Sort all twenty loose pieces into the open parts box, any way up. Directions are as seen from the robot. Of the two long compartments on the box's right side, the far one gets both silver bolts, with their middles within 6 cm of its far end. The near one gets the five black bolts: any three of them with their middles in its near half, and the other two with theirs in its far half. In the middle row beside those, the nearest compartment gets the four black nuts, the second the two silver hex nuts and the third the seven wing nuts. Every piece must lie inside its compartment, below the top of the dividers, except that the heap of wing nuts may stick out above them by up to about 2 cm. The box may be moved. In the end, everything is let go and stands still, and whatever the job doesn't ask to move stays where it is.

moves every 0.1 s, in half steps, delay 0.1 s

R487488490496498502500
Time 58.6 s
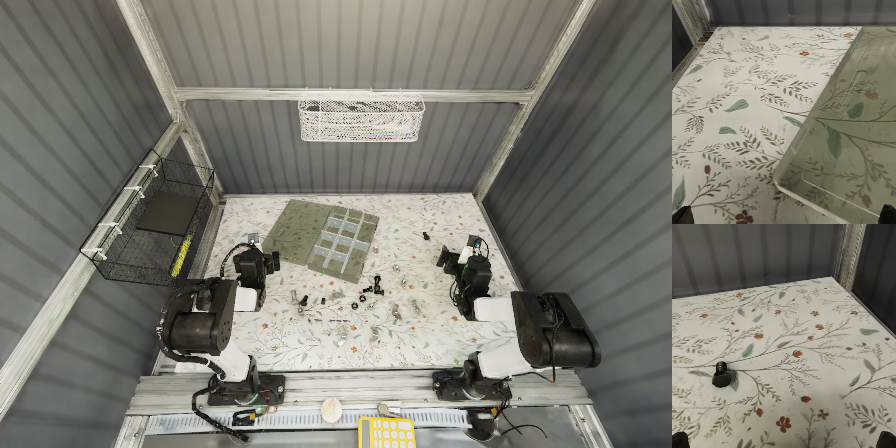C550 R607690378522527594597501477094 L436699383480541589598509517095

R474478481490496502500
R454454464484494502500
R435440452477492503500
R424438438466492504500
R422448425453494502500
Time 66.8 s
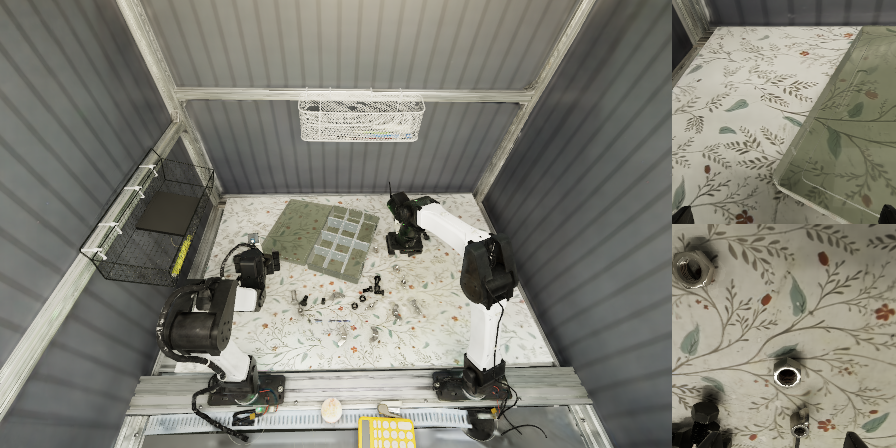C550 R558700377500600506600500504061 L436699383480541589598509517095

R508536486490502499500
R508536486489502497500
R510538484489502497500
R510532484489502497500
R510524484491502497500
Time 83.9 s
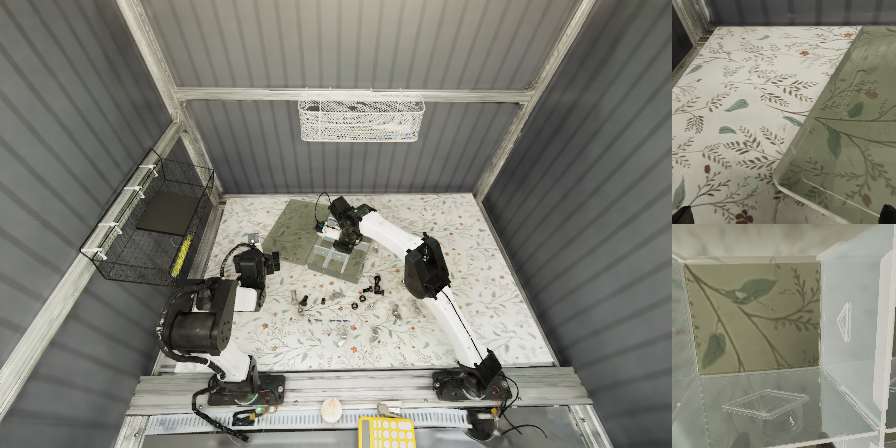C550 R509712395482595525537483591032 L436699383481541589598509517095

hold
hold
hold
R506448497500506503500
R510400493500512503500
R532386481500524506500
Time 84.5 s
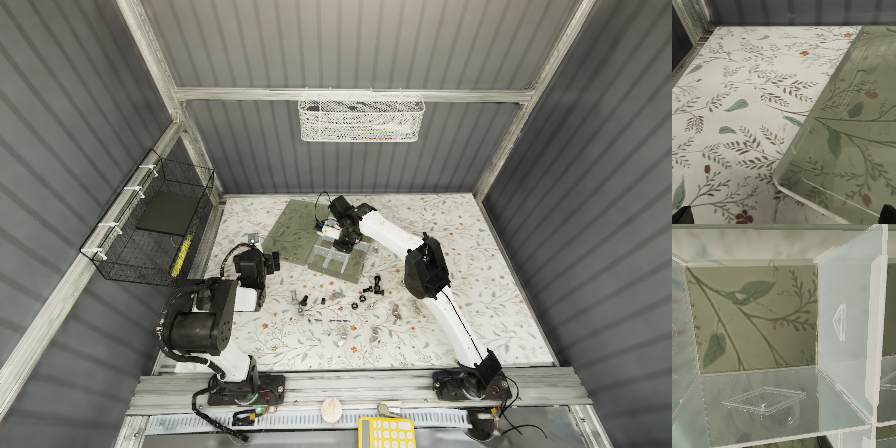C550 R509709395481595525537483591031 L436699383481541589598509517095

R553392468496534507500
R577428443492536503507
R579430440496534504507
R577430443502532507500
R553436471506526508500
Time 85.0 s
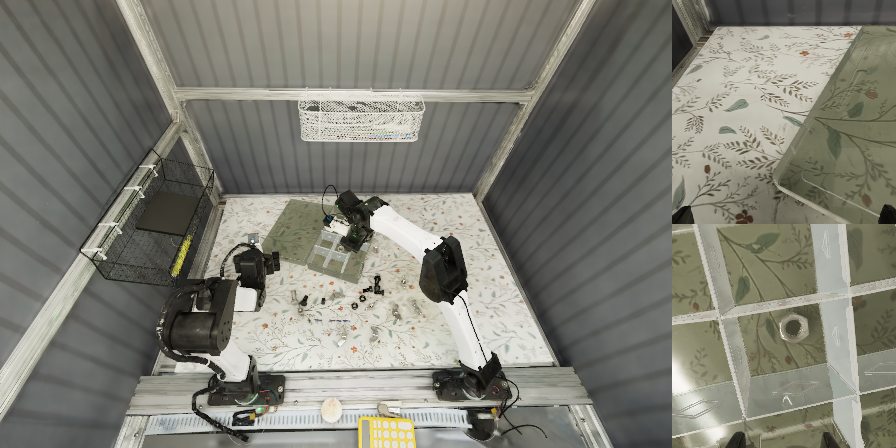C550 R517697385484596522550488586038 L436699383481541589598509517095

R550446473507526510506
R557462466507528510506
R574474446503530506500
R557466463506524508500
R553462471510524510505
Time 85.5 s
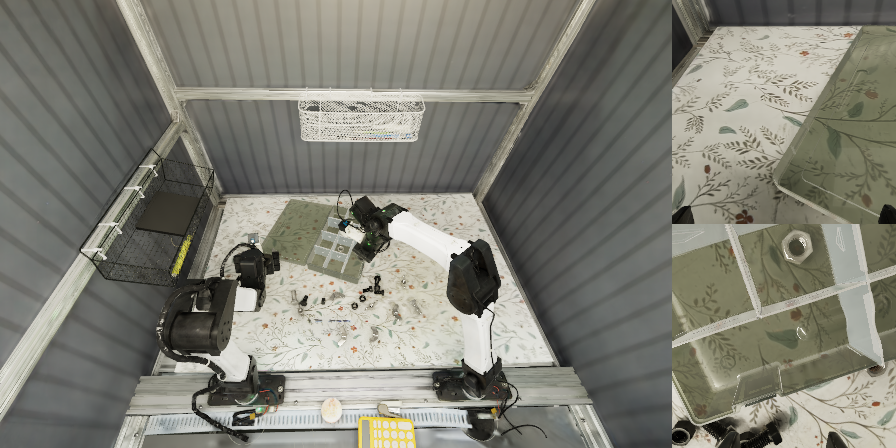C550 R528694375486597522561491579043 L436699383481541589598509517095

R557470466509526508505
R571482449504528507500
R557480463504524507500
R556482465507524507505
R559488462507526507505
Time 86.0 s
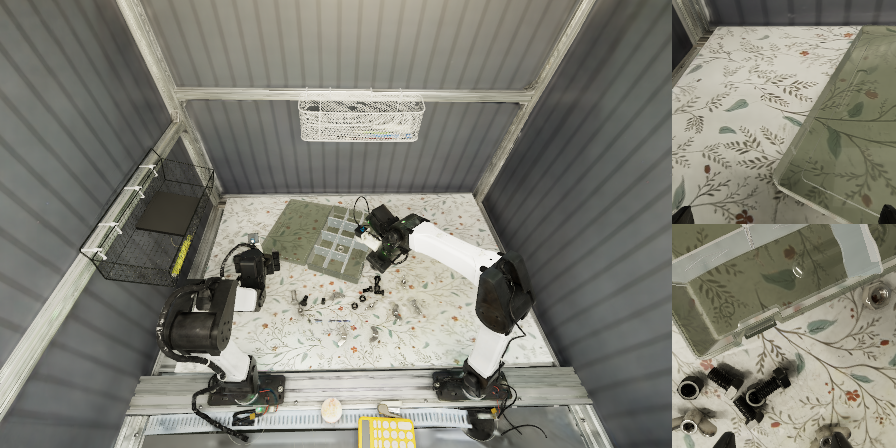C550 R538692365486596524570492571049 L436699383481541589598509517095

R571496446504528507500
R557490461504524507500
R556492465507526507500
R557498461506526506500
R570510445503528506500
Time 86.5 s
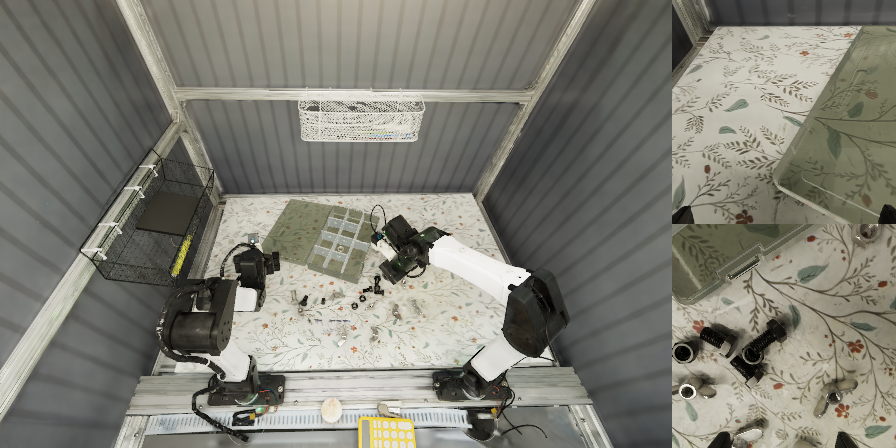C550 R548692356487596526578494562052 L436699383481541589598509517095

R557502458504524504500
R553504459504524507500
R554510455502524507500
R565520441497528509500
R549512455499522507500
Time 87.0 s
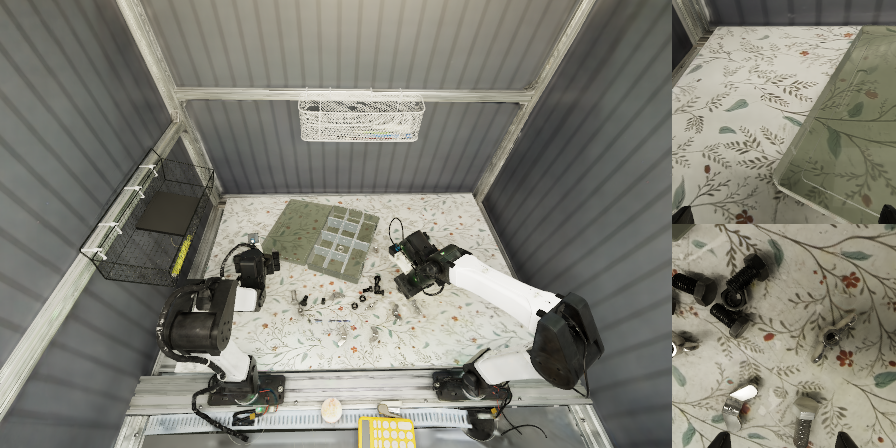C550 R559695345488596526586496551052 L436699383481541589598509517095

R544514459500524508500
R543518461499524507500
R550526456497526506500
R540518467500522506500
R525522480499516504500
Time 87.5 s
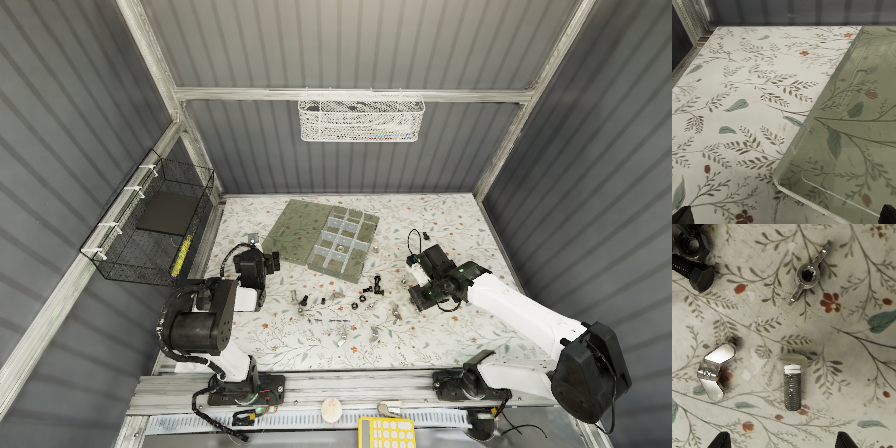C550 R568698337489596527592499540052 L436699383481541589598509517095

R515528487499512501500
R508532494499510501500
R507530496500510500500
R506528497499508499500
R507526498499508499500
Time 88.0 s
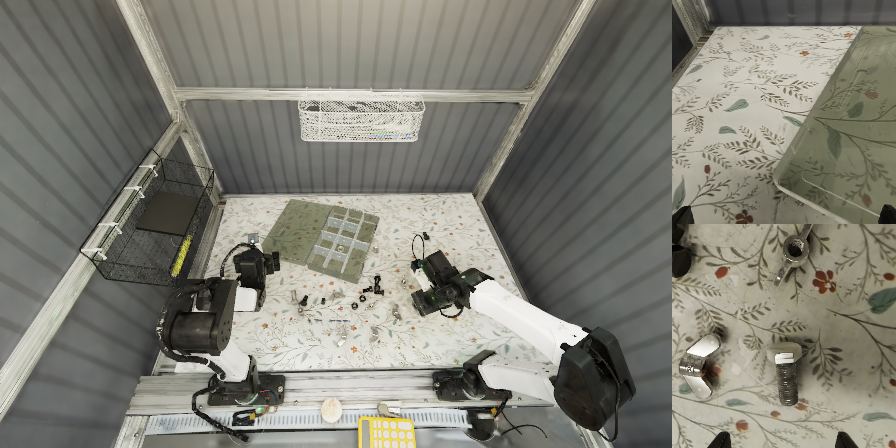C550 R570702336490596526594500535052 L436699383481541589598509517095

R510526498500508497500
R511526497500508497500
R511520497501508499500
R510514498501506499500
R510510498
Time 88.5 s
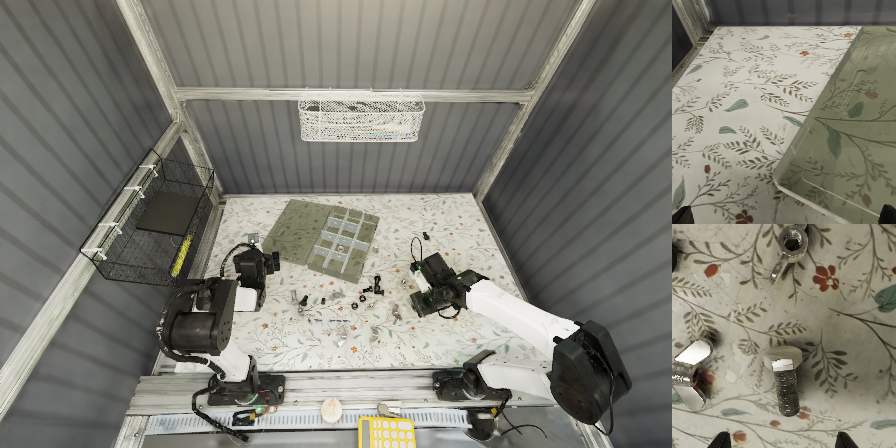C550 R570705336491596526594500533052 L436699383481541589598509517095

R511510497
R510510496
R511510494
R511510494
R511510494
R511510494
R511510494
R511510494
R511510494
R511510494
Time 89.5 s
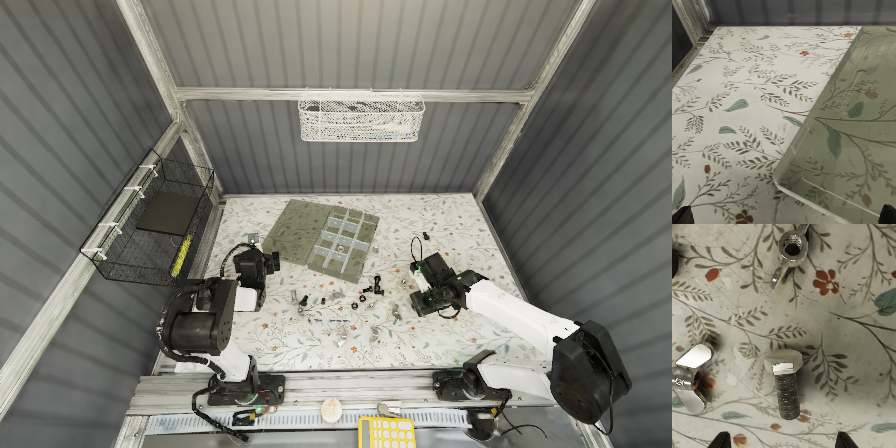C550 R569705336491596526594500533052 L436699383481541589598509517095

R510508496
R507502498
R504500501
hold
hold
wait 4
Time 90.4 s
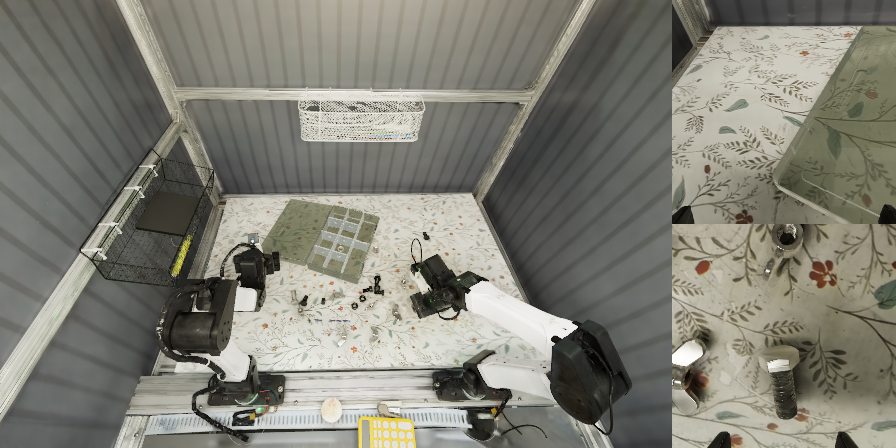C550 R570707335492596526595499532052 L436699383481541589598509517095

hold
hold
hold
hold
hold
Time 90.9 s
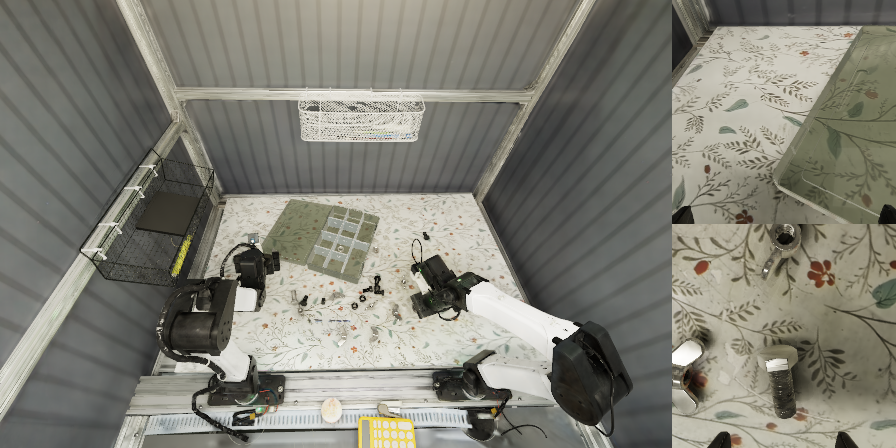C550 R570707335492596526595499532052 L436699383481541589598509517095

hold
R499510501499484501500
R496522504499466504500
R492534506499462504500
R486538506499462504500
R482536507499466504500
R483526509500474506500
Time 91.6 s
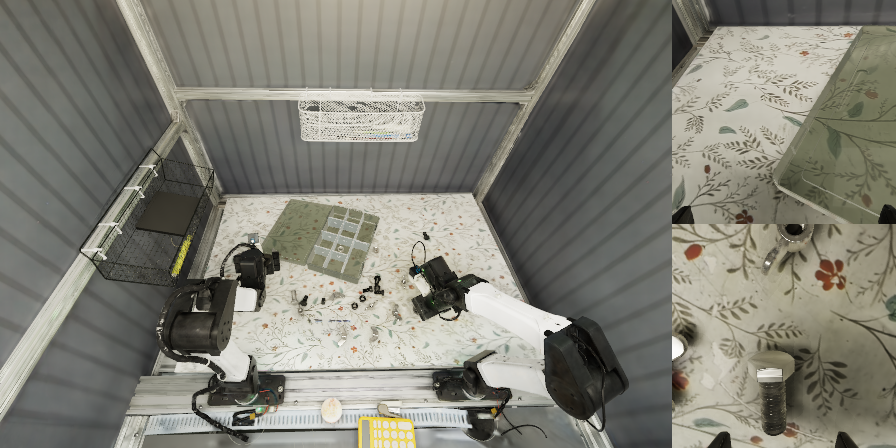C550 R572711336489596525590499543052 L436699383481541589598509517095

R485520510502482504500
R485518507500488503500
R487520505499492501500
R489522503
R490522502500496500500
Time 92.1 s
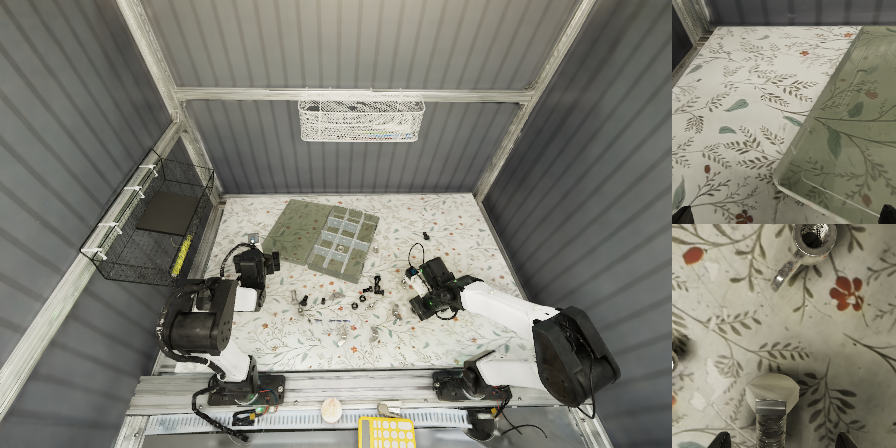C550 R571715338488596525587499549052 L436699383481541589598509517095

R490516502
R492510500
R492506500
R493506499
R493506496
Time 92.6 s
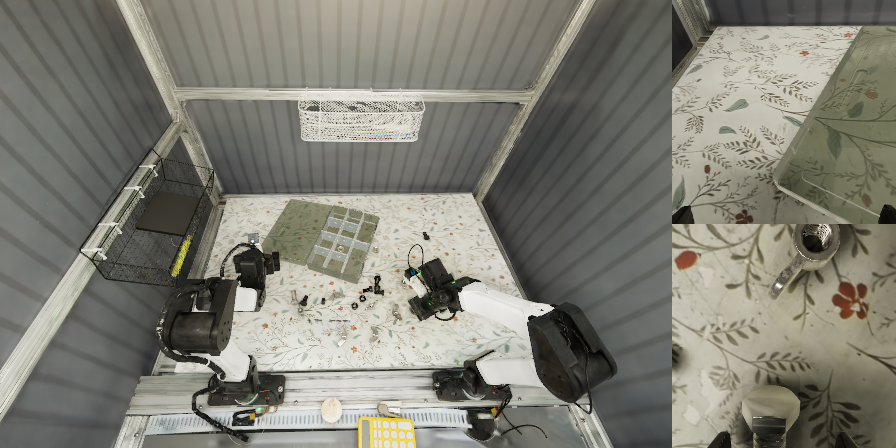C550 R571717339487596526587499548052 L436699383481541589598509517095

R494508494496496499500
R494508494496496499500
R494508494496496499500
R493506496
R493504496
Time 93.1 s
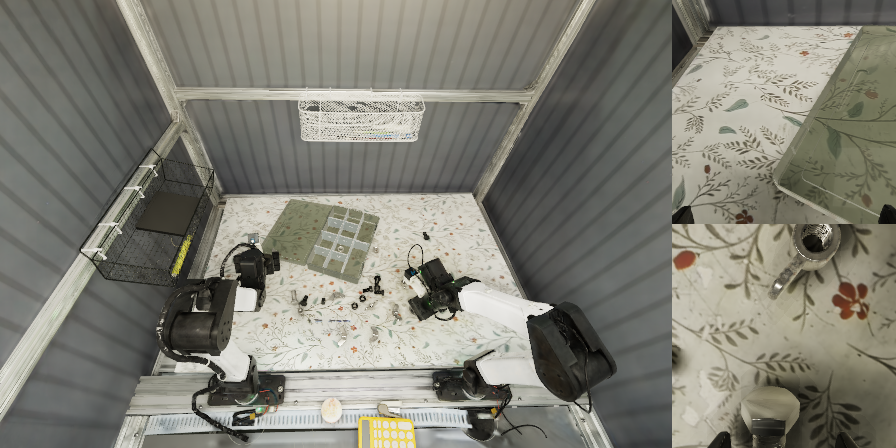C550 R571717339487596526587498549052 L436699383481541589598509517095

R494504497
R494502497
R494502497
R494502497
R494500497
R494502497
R496500499
R496500499
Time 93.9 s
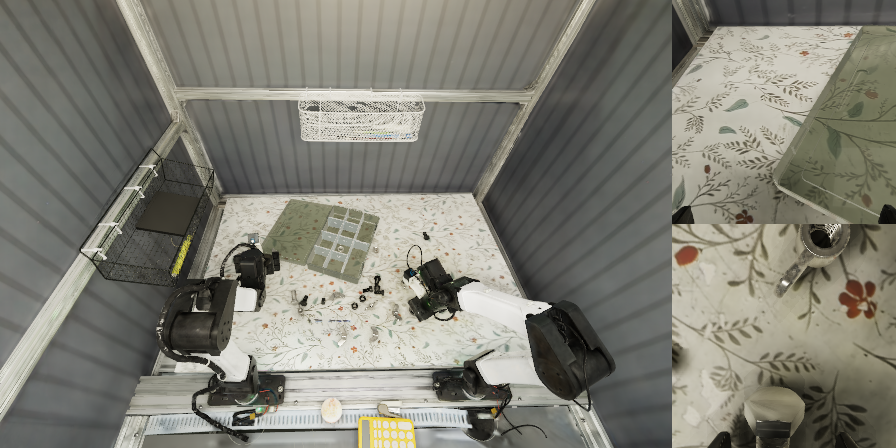C550 R570717338488596525587499549052 L436699383481541589598509517095

R496500499
R496502499
R496500499
R496502499
R496500499
R496500499
R496500499
R496500499
R496500499499498501460
R496500499499498501460
R497500500499498501477
R497500500499498501495
R497500500499498501495
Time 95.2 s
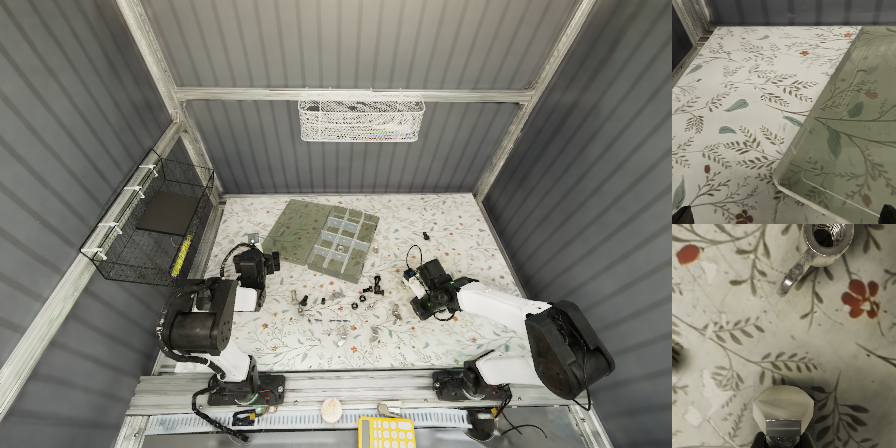C550 R570718338487596525587499549016 L436699383481541589598509517095

R497500500499498501495
R496464504503504503485
R495428509504510504490
R484408534504520504490
R473404560507530504490
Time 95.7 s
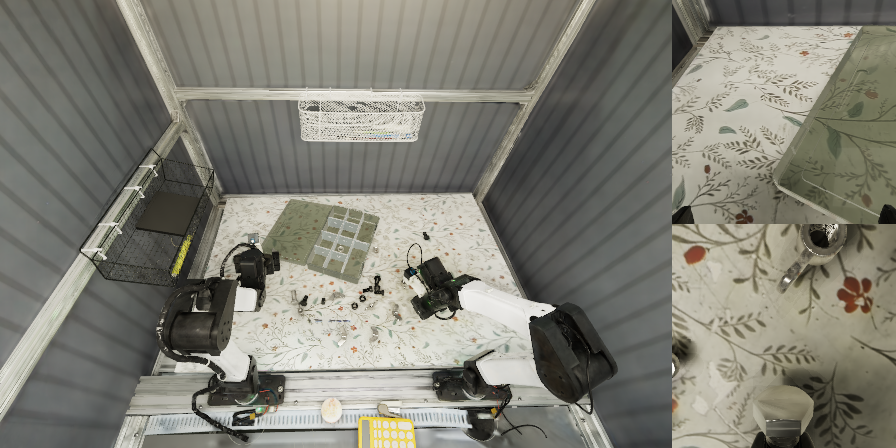C550 R570713339487596525588499548015 L436699383481541589598509517095

R470428571503532503490
R476452568500532500490
R479462566500532500490
R486468550503526500490
R481466557506524503490
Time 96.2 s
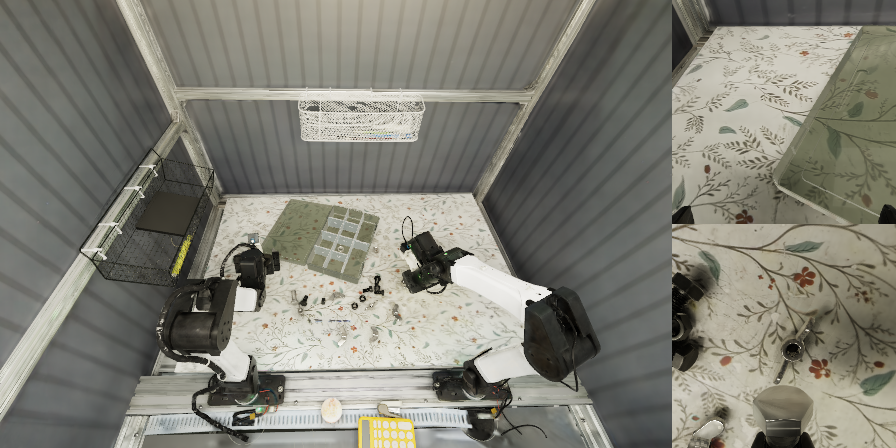C550 R563701353489595529594500534015 L436699383481541589598509517095

R479466566507524504490
R472464581507526504490
R477468567509522503490
R476468566509522503490
R475470567509524503490
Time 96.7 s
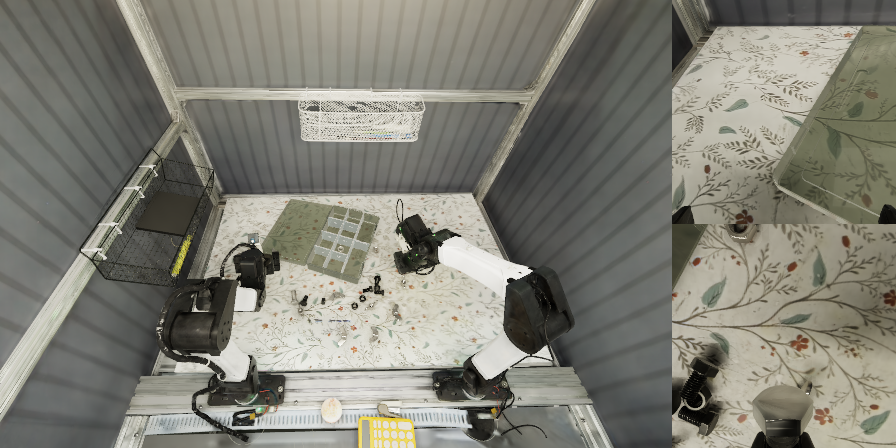C550 R558697366491594532598502522015 L436699383481541589598509517095

R471468583510526504490
R477472567510522504490
R479472566510524504490
R477472570510524504490
R468470586511526505490
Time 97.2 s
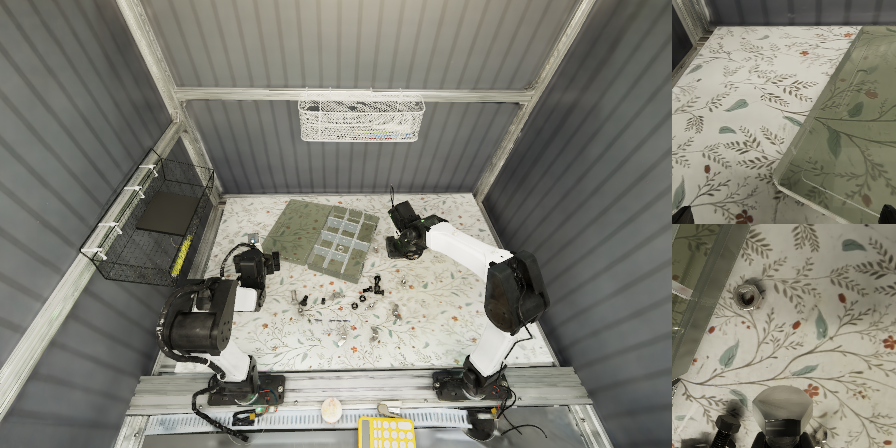C550 R553694378493593536599504510015 L436699383481541589598509517095

R476474568510522504490
R479476566510522504490
R477474570507524504490
R471472586511526505490
R477476567510522504490
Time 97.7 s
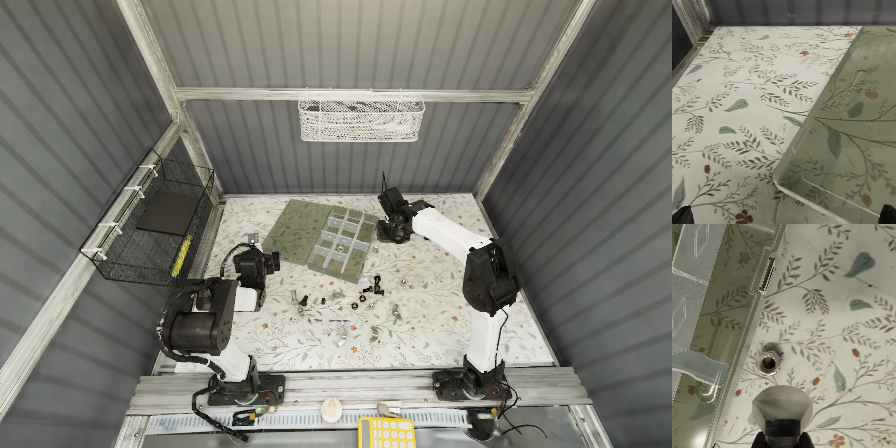C550 R547692393494591540600507498015 L436699383481541589598509517095

R480480561509522503490
R479480566507524504490
R471476583511526505490
R480482561510522504490
R484488554510522504490
